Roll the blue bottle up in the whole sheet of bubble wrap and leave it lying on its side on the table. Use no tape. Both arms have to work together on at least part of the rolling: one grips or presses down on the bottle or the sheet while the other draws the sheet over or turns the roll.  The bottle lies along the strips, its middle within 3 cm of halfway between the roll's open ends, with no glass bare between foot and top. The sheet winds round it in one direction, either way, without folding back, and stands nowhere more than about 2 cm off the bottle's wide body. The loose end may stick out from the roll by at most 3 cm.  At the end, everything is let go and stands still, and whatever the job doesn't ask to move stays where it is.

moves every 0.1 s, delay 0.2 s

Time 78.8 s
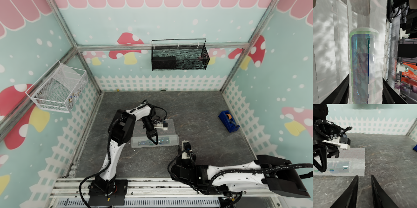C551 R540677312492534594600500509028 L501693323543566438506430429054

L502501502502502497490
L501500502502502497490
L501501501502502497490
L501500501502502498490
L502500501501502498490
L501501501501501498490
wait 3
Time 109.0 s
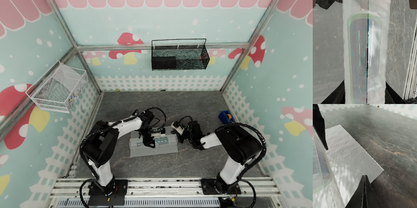C551 R530699345427554542551503586000 L496695321541589481512474404054

R496510501498502498500 L508499486493504496490
R496510501498501498500 L508499487494504496490
R496511501498501498500 L508498488495504496490
R496510501498501498500 L508498489496503496490
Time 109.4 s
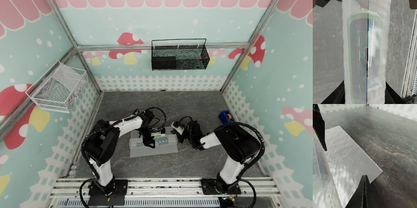C551 R530699346427553542551503586000 L496695321541589478512471405054

R496510501498501498500 L508498490496503495490
R497511501498501498500 L508498490497503495490
R497510500497501498500 L508499492498503496490
R497510500497502497500 L508499495499503496490
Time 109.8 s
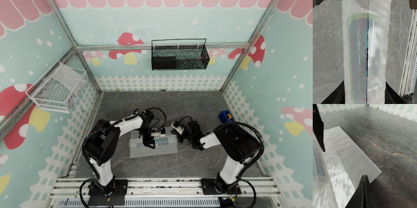C551 R530699346426553543551502586000 L496695320541588475512468406054

R498510500497501497500 L508499497500503496490
R498510500497501497500 L508499498501503496490
R498510499497501497500 L508499499501503496490
R498510499497501497500 L507499499501502496490
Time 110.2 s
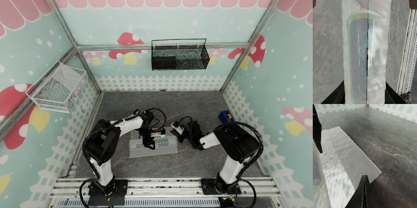C551 R530699346426552543551502586000 L496695318541587473512466407054

R498510499497501497500 L507499499501502496490
R498510499497501497500 L507499499501502496490
R498510499497501497500 L507499499501502496490
R498510499496501497500 L507499499501502496490
R498510499497501497500 L507499499501502496490
R498511499496501497500 L507499499501502496490
R498510499497501497500 L507499499501502496490
R497509504497501497500 L507499500497502496490
R497507509497501497500 L507498501493502495490
R497507515497501497500 L507498502489502495490
R497507519497501498500 L507498502488502495490
R496507521497501498500 L507497501488503495490
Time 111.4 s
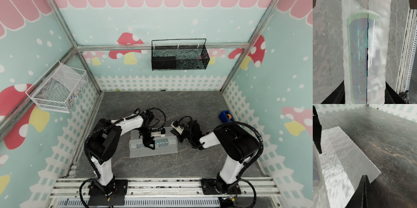C551 R530699347427553543551502586000 L496695318541586469512462408054

R496507521498501498500 L507497498488503495490
R496507522498501497500 L506497496488504495490
R496507522498501497500 L506497493487505494490
R496507524499501497500 L505496492487506494490
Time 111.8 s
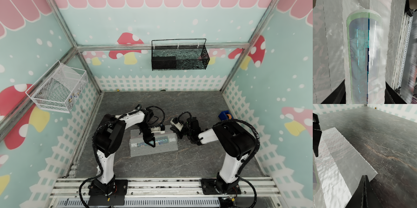C551 R529699353427553542552503586000 L496695321543581461515451414054

R497507526499501498500 L505496489486506494490
R497507528499502498500 L505497488487507493490
R497508529499502497500 L505497486486508493490
R499508523499503497500 L505497483489509493490
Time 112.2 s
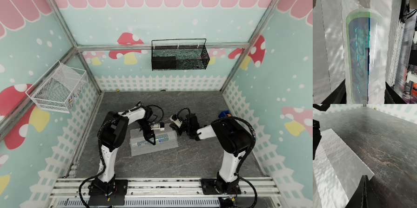C551 R528699360425553540550504587000 L496694325546576453518441422054

R500508517500504496500 L504498480493511493490
R501508511500504496500 L504499477496512494490
R501508510500504496500 L504499477496512494490
R501508510500504496500 L504499477496512494490
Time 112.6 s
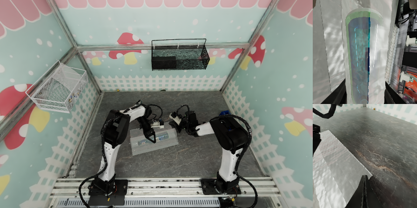C551 R528699363425553539549505587000 L497694326548572450519436426054

R502508510500504496500 L504499477496512494490
R502508510500504497500 L504499477496512494490
R501508510500504497500 L504499477496512494490
R501508510500505497500 L504499477496512494490
R502508510500505497500 L504499477496512494490
R502508510500505497500 L504499477496512494490
R502508510500505497500 L504499477496512494490
R502508510500505497500 L504499477496512494490
R500500500500500500500 L500500500500500500490
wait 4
R490501495500501497500 L500497498499498498490
R480500490500501496500 L500494498499496495490
R480505490500501496500 L501492498498495494490
R481509489499499497500 L501491496498494493490
R482509491498498499500 L504491496500496494490
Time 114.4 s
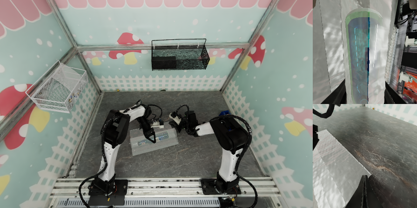C551 R528699364427554542551503586000 L496694326549571449520434427054

R482508492498496500500 L506491496501497494490
R482507497498496500500 L507491495503498495490
R481507502498496500500 L508492492503499495490
R480507506498496500500 L508492489503500495490
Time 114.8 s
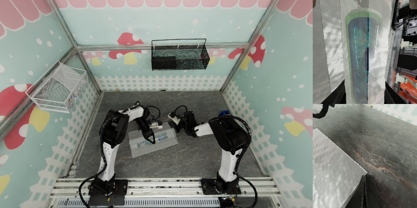C551 R527699364429555544553501585000 L496694324552568448522431431054

R481507508498496500500 L509492486503502495490
R483507508498497500500 L509492484504504494490
R485507508 L510492483505505494490
R487507507 L510494483505507493490
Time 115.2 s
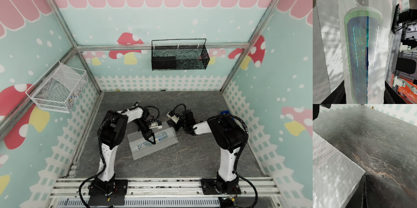C551 R524699366427555541551503586000 L496694323554568451528430434054

R490508503 L505496487505505496490
R495508499497498499500 L493501501505500499490
R498508500497499499500 L484505507505497502490
R500508500 L481506508504497505490
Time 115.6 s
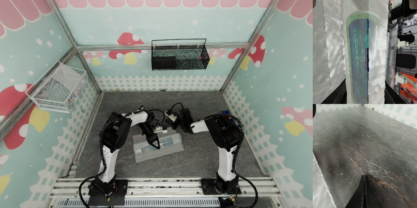C551 R521699369427554542551501586000 L504692315556563446515429432054

R500508499 L480506508504497505490
R501508499 L479505509505497506490
R501508499 L479505509505497506490
R501508499 L479505509504497507490
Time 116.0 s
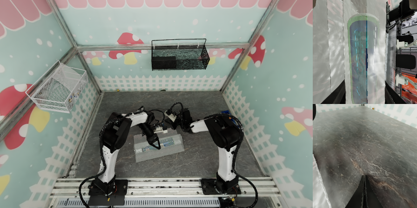C551 R520699369427555542550501586000 L505693315558562446513428432054

R501508498 L479504509504498507490
R502508497 L480504508504498507490
R503508497 L483505503503500508490
R503507497 L487505498502501508490
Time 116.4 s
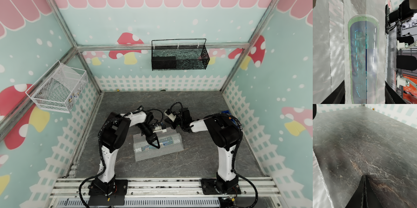C551 R520699370427554541550501587000 L503693317560562449514429431054

R503507497 L492505496500502507490
R503507497 L494503496499501506490
R502507497 L496501496498500504490
R502507496 L496501497498500504490
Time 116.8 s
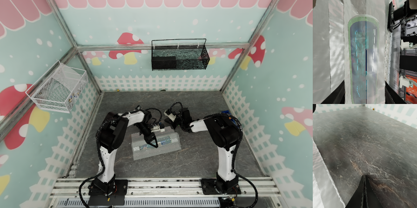C551 R520699370427554541550501587000 L501694318558566451516432428054

R502507497 L496501497498499504490
R502506497 L497500497498499503490
R502506498 L497501497497499503490
R502506498 L497501497497499503490
